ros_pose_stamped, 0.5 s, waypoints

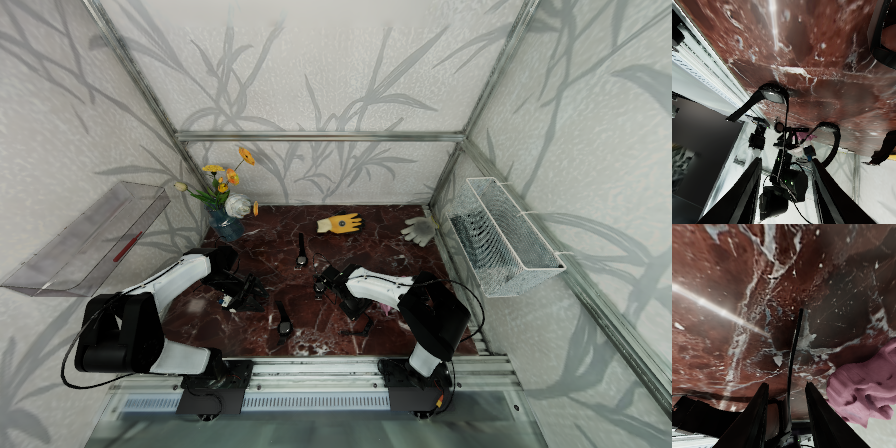R 187 -147 33, 2 -27 -96, 63 -75 22, 37. L 186 185 117, -22 -71 -67, 96 -3 -28, 47. Camera -53 -58 800, 64 0 -77, 0 -100 0
right_pose: {position: {x: 0.1868, y: -0.1468, z: 0.0335}, orientation: {x: 0.934, y: 0.331, z: -0.037, w: 0.130}}
right_gripper: {position: 0.0368}
left_pose: {position: {x: 0.1863, y: 0.1853, z: 0.1165}, orientation: {x: 0.615, y: 0.676, z: -0.367, w: 0.173}}
left_gripper: {position: 0.0469}

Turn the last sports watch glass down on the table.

right_pose: {position: {x: 0.1855, y: -0.1513, z: 0.0280}, orientation: {x: 0.932, y: 0.335, z: -0.041, w: 0.128}}
right_gripper: {position: 0.0371}
left_pose: {position: {x: 0.1862, y: 0.1853, z: 0.1165}, orientation: {x: 0.615, y: 0.676, z: -0.367, w: 0.173}}
left_gripper: {position: 0.0484}
